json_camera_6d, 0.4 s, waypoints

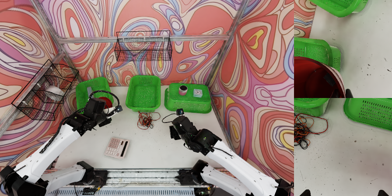R 178 163 715, -4 -6 100, 98 -17 3, 76. L -233 90 753, 7 -6 100, 39 92 3, 7. Camera 853, -3 -65 -76
{"right": {"position": [0.178, 0.163, 0.715], "rotation": [-0.169, -0.984, -0.064, 0.985, -0.171, 0.026], "gripper": 0.076}, "left": {"position": [-0.233, 0.090, 0.753], "rotation": [0.919, -0.383, -0.090, 0.387, 0.922, 0.028], "gripper": 0.007}}

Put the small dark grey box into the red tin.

{"right": {"position": [0.204, 0.156, 0.733], "rotation": [-0.079, -0.994, -0.074, 0.997, -0.080, 0.022], "gripper": 0.080}, "left": {"position": [-0.256, 0.033, 0.758], "rotation": [0.649, -0.759, -0.055, 0.761, 0.648, 0.039], "gripper": 0.000}}
